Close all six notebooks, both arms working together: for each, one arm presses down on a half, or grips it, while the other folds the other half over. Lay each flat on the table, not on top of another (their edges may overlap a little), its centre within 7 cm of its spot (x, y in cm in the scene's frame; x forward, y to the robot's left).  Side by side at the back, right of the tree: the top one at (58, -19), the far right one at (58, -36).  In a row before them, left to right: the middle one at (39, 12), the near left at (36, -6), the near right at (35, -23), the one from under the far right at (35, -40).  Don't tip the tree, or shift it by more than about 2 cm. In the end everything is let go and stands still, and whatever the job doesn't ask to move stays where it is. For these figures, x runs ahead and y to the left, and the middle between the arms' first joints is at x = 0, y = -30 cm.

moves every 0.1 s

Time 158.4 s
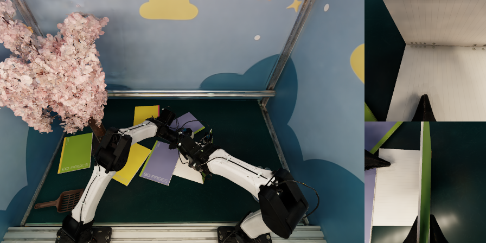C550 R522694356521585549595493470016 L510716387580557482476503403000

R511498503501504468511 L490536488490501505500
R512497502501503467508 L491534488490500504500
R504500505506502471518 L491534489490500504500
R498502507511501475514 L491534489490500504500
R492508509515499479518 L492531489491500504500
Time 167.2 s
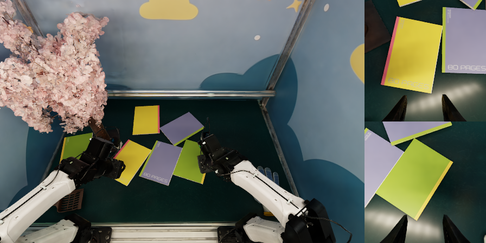C550 R524689353489585552597498524049 L432690348518586549596496472048

R494494500503496504500 L493492506506497504500
R495494500503497503500 L494492506506497503500
R496496501503498503500 L494492507506497503500
R497498503 L495493506506497503500
R498499502 L497495505504498502500
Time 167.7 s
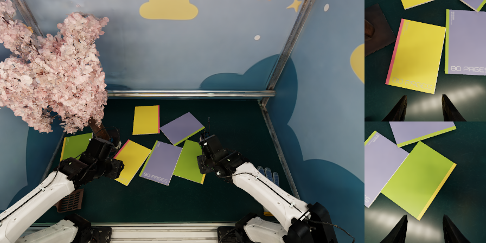C550 R523688353485583553596500527049 L431689348514585551597500474048

R499499502 L498496504503499501500
L499497504
L500498503
L501499502
hold
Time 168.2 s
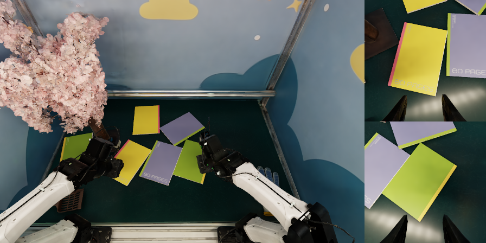C550 R523688353484583554596501527049 L431688349513584553597501475048

hold
hold
hold
hold
hold
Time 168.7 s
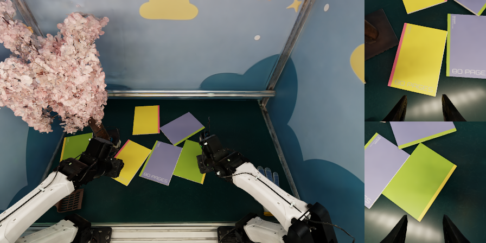C550 R523688353484583554596501527049 L431688349513583554597501475048

hold
hold
hold
hold
hold
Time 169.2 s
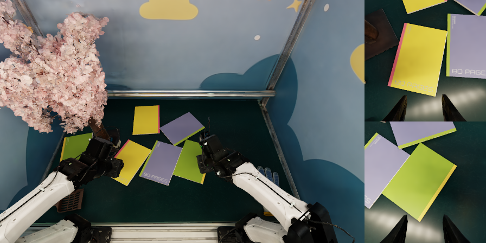C550 R523688353484583554596501527049 L431688349513583554597501475048

hold
hold
hold
hold
hold
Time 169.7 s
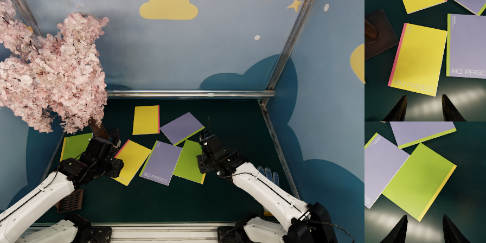C550 R523688353484583554596501527049 L431688349513583554597501475048

done
